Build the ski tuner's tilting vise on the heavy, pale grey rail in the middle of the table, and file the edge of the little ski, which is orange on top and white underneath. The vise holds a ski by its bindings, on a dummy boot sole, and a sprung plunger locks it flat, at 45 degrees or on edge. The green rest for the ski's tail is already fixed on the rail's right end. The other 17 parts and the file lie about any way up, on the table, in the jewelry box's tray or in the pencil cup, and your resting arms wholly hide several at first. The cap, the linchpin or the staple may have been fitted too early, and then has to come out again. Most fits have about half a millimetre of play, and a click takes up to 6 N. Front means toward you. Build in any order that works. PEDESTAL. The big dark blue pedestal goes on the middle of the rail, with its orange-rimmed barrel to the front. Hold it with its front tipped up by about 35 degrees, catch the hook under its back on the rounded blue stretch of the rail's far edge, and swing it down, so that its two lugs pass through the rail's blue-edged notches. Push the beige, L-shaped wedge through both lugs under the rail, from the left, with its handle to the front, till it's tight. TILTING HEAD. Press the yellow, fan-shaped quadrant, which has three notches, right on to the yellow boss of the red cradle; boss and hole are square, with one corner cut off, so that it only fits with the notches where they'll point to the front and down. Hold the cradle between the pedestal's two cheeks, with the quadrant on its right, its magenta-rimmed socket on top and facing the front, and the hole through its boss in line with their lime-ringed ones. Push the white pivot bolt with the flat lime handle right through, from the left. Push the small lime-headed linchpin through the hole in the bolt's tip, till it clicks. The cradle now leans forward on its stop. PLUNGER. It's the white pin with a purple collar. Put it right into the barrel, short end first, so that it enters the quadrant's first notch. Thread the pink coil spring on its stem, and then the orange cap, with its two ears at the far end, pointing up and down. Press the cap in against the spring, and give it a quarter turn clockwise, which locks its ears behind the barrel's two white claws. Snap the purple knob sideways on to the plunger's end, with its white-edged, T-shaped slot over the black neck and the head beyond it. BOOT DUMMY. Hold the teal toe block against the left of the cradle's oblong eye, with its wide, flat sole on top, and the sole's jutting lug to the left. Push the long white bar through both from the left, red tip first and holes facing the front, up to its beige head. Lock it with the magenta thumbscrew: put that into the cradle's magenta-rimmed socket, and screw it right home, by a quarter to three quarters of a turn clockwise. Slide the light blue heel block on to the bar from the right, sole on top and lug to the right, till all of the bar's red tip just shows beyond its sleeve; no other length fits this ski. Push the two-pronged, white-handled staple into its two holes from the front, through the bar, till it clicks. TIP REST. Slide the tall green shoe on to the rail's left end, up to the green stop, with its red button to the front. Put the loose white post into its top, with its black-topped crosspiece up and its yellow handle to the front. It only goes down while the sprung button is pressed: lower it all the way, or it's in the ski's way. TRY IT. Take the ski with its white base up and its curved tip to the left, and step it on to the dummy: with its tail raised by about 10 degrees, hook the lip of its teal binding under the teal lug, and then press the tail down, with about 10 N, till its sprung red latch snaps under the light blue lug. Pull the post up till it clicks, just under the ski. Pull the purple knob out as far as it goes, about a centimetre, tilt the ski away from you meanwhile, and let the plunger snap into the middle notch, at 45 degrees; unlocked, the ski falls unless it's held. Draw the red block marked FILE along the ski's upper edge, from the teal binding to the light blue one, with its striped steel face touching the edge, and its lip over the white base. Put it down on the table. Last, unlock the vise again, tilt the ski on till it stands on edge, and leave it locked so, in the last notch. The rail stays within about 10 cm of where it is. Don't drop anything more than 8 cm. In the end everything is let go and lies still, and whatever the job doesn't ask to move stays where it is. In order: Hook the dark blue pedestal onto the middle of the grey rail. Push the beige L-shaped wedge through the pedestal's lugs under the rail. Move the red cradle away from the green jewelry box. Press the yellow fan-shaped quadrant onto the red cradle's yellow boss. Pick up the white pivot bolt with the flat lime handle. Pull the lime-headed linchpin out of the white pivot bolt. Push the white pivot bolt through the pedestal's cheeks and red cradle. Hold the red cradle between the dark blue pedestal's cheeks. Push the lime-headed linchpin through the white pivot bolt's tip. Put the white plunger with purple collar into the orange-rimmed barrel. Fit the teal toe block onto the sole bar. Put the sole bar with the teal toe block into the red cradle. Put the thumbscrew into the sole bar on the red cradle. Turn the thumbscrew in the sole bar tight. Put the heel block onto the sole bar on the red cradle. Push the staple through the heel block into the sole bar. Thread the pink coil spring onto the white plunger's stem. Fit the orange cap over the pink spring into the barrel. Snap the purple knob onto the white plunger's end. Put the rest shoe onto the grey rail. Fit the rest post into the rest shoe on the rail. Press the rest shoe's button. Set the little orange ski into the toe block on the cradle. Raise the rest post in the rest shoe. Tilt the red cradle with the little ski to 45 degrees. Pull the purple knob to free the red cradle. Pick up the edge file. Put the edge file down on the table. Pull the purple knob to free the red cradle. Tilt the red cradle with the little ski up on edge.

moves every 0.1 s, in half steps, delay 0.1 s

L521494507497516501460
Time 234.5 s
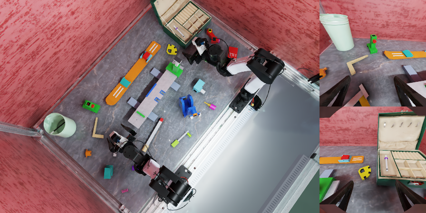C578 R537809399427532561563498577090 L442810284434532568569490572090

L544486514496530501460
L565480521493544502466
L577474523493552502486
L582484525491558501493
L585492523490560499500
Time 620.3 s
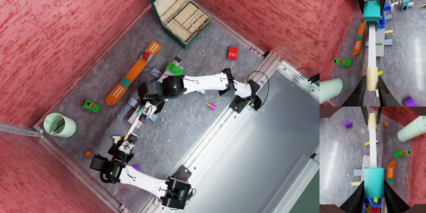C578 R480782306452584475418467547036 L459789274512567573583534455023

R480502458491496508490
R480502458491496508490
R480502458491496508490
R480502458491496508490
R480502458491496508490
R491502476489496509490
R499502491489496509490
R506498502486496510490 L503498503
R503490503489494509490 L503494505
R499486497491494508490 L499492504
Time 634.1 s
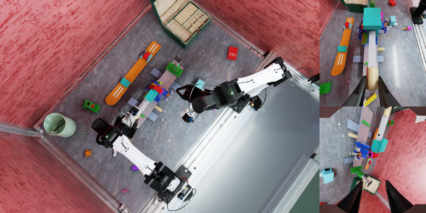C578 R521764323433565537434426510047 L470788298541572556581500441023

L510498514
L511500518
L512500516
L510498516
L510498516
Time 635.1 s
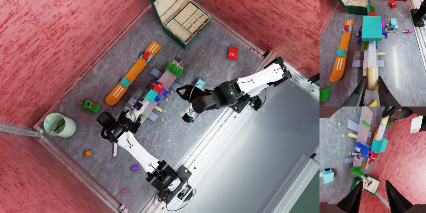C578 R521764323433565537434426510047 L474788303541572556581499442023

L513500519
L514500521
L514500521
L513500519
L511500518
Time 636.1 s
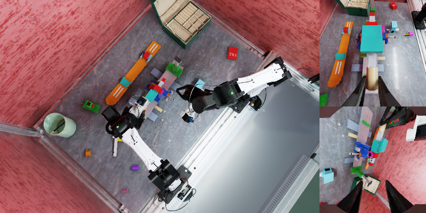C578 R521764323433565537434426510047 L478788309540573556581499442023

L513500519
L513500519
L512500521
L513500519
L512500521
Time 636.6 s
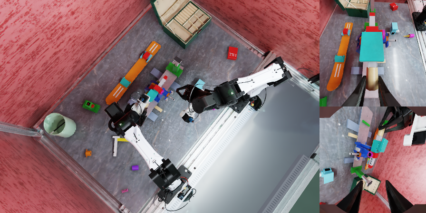C578 R521764323433565537434426510047 L480788312540573556582499442023

L512500521
L512500521
L512500521
L509500518
L506500513
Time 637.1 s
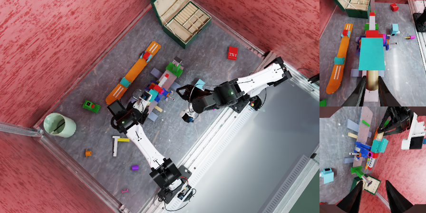C578 R521764323433565537434426510047 L482788314540573556582499443023

L503500509
L503500509
L503500509
L503500509
L503500509
L501500509
L502500507
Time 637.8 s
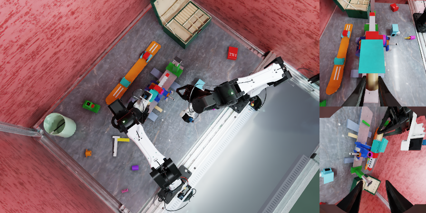C578 R521764323433565537434426510047 L482788314540573556582500442023

L500500506
hold
hold
hold
hold
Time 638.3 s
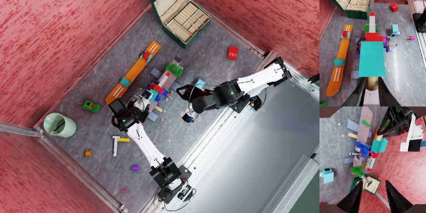C578 R521764323433565537434426510047 L482788315541572556581500442023

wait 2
L502498501503500499490
L505496504505502497490
L507494504505502497490
L510492507506502496490
L510494507506502496490
L510492507506502496490
L510494507506502496490
L510494507506502496490
L510494507506502496490
L510494507506502496490
L508494507506502496490
L508494507506502496490
L509494505505502497490
L509494505505502497490
L509494505505502497490
L509494505505502497490
L509494505505502497490
L503496503503502499514
L497498501502500501512
L494500498499498502510
L480514489491494508500
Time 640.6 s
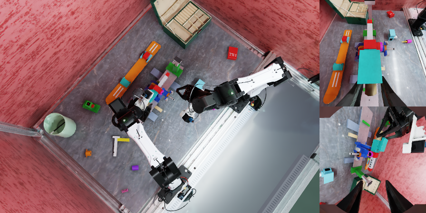C578 R521764323433565537434426510047 L485786317546567559579499439034

L474520483486492510500
L474522483486492512500
L474522483486490512500
L474522483486490512500
L472522483486490512500
L474522483486492512500
L478522484486492512500
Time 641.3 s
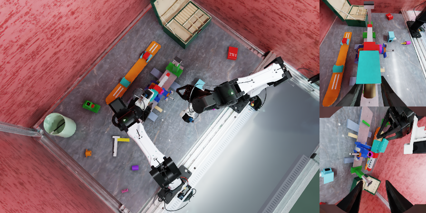C578 R521764323433565537434426510047 L485786317546567559579499439034

L480520485486494510500
L483516488489494509500
L489512490492496506500
L491506495494498504500
L497502497
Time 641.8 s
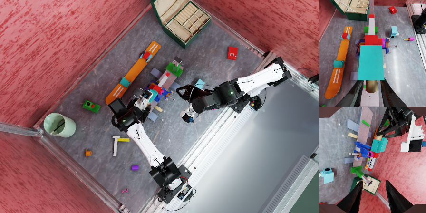C578 R521764323433565537434426510047 L483788316541572556581499441034

hold
hold
L499496504
L499496504
L499498504
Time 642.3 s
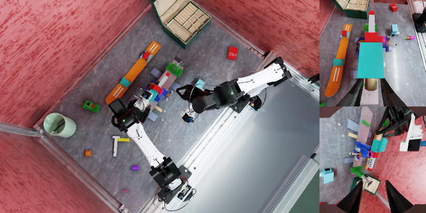C578 R521764323433565537434426510047 L482788315541573555581499442034

hold
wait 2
R525514512492512498500 L491482489503498499500
R550528522486524498500 L481462475505496497500
R553530525484526497500 L479458472505496497500
R559532525480534498500 L486448470514490496500
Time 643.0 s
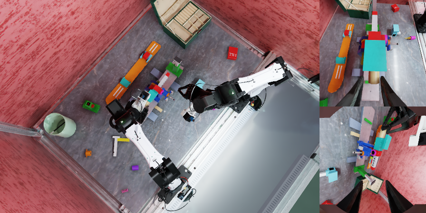C578 R526767325438568539433428518047 L478786313538573557583499445034

R562536524477540499500 L497442472521484494500
R567548522473546498500 L504436470530476491500
R569552520472550497500 L505432472539470490500
R567550515472552497500 L508440475544468487500
R565550513472552497500 L507446477549468486500
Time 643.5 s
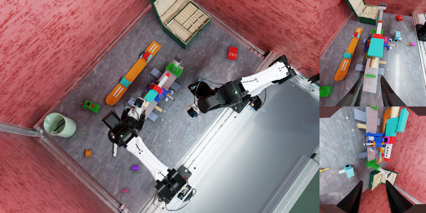C578 R538775329449574543440433544047 L477779305531563571591501459034

R566552511470552496500 L511460472551472485500
R565552508470552496500 L516466469555474486500
R561548507470550496500 L527482462554480488500
R555546505472548497500 L534492459555484493500
R545538504477540499500 L527486469547490496500
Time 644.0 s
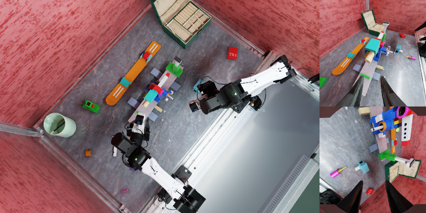C578 R548784330464583543456444570047 L482781295521540589598496479034

R539534504480536498500 L530492472544494500500
R535530503480534498500 L533496471541498503500
R537532503480534496500 L545516460539500502500
R530524504486528498500 L535500471532500504500
R535532503482534496500 L521482488524502510500
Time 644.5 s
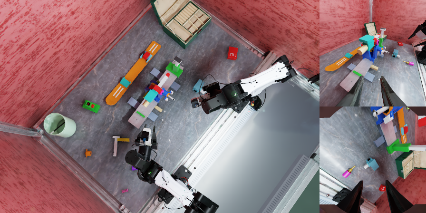C578 R554790330471588539470453583047 L489789287517521596598492484034

R540538500478540495500 L506466500519504512500
R546548500475546494500 L504474499513502511500
R547550496473550493500 L505484497510502509500
R546550494470552495500 L507490498508502507500
R542548488470552496500 L505494497506502506500
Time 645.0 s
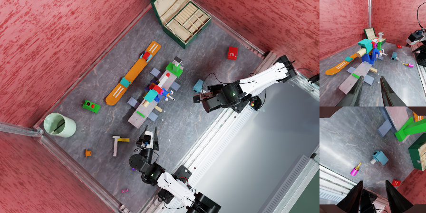C578 R562799329483593532490466594047 L489785287518515597598498482034

R538548485470554496500 L504498499
R535548482470554496500 L501498498
R531548481470554496500
R530548478469552498500
R523546474469550498500
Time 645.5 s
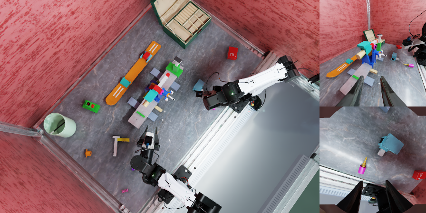C578 R569808327494598519519482596047 L489784287518513597598500482034

R517540474472546497500
R510532476477540499500
R505526477482532498500
R503522478486526498500
R500518481488522498500
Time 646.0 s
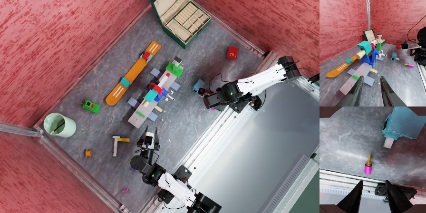C578 R572815323497600507540495591047 L489785287518513597598500482034

R501518484489520496500
R503518484491518495500
R505520485491516495500
R504518487493514496500
R505514491496510494500
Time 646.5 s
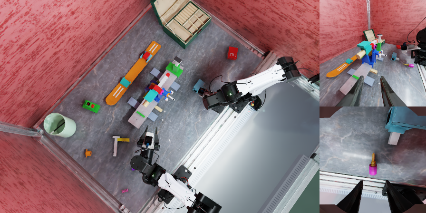C578 R571817320497600501550501587047 L489785287518514597598500482034

R504510495497506495500
R505508497499504496500
R506506500
R508506501
R508506501
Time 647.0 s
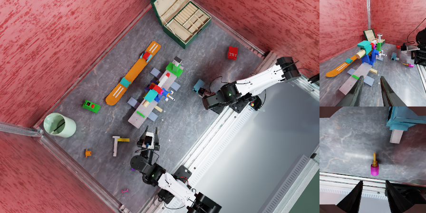C578 R571817319497600500552502585047 L490785287518514597598499482034

R508506501
R506504502
R504502501
hold
hold
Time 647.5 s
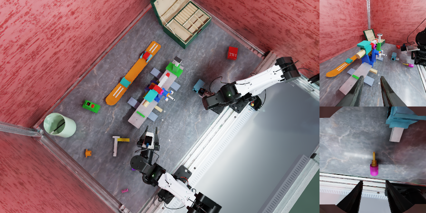C578 R571818319499600500552501585047 L490785287518514597598499482034

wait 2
R504520501
R504536499
R503546499
R495536496
R485528493498500506500
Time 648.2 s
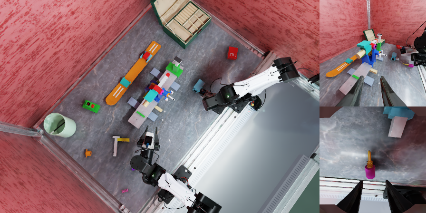C578 R574824320503600501552498585047 L490785287518514597598499482034

R483522493498500508500
R485522493498500506500
R487514496498500506500
R487512496498500506500
R489514496498500506500
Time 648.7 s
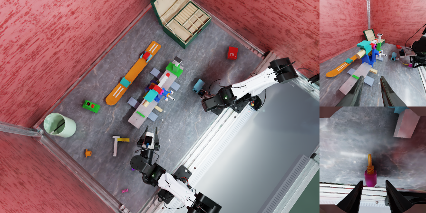C578 R573828320501600501552498585047 L490785287518514597598499482034

R492518498
R492518498
R490512497
R489506496
R489502496
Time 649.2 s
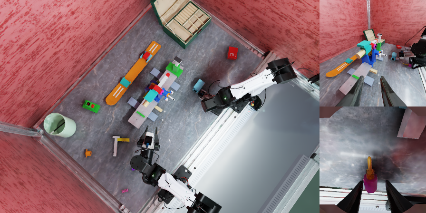C578 R573831320501600501552499585047 L490785287518514597598499482034

R492500498
R492500498
R494500498
hold
hold
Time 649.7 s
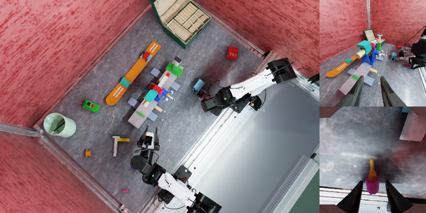C578 R572831319500600500552500585047 L490785287518514597598499482034

hold
hold
hold
R502500501500500500460
R502500501500500500460
R500500500500500500473
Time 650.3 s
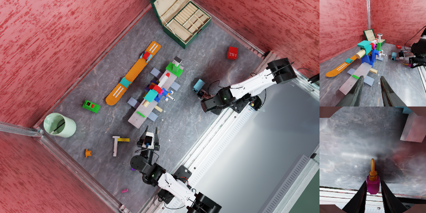C578 R572831319499600500552500585023 L490785287518514597598499482034

R500500500500500500478
R500500500500500500478
R500500500500500500478
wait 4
R497468501
R495436503497502501490
R471408499489504507490
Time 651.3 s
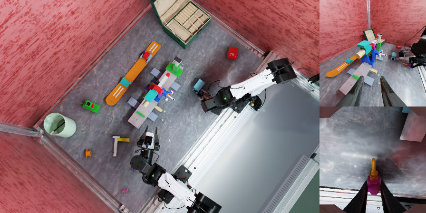C578 R573829319501600501552499585024 L490785287518514597598499482034

R445390495481504513490
R424388494474502517490
R416390494467500517490
R404398490462498521490
R395404487459496523490
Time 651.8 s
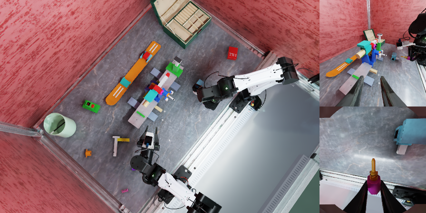C578 R556807319486598485557520580024 L490785287518514597598499482034

R402420483461494523490
R407432481463494524490
R416440481465494524490
R409444483464494528490
R397446486464496533490
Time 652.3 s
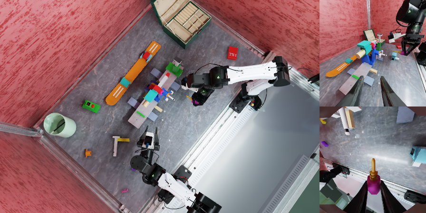C578 R540797318477591465555542572024 L490785287518514597598499482034

R397448486466496533490
R403452488469496530490
R415454491474496529490
R424456494477498526490
R434460496481498525490
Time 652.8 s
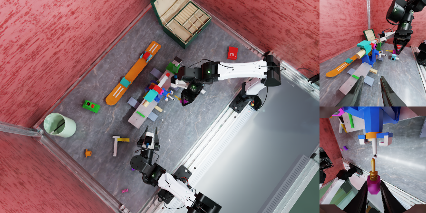C578 R526794317467581451551558563024 L490785287518514597598499482034

R446464497485498520490
R453466497487498521490
R456466499488498519490
R458466499488500517490
R459470504491500516490
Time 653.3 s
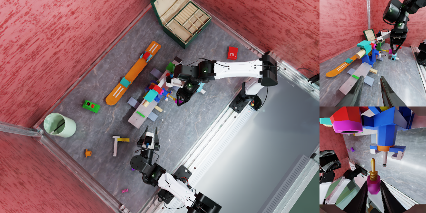C578 R521793316463576446548565559024 L490785287518514597598499482034

R458470505493500517490
R459470510493500515490
R461470509493498515490
R467472506496498513490
R473474504496498513490
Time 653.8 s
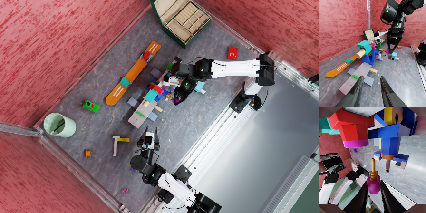C578 R518792317462574445547567557024 L490785287518514597598499482034

R479474501496498513490
R479474501496498513490
R479474501498498514490
R480476502498498512490
R482478503498498512490
